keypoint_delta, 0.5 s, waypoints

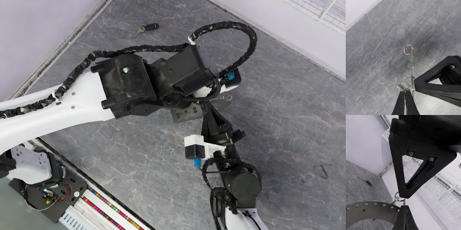R 82 570 177, -35 -24 91, 68 -73 7, 2. L 58 546 197, 48 84 25, 26 14 -96, 1. Camera 769, 0 96 27, 100 0 0

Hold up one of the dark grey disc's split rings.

R495512500493508498487514500 L519477501525480507527482499
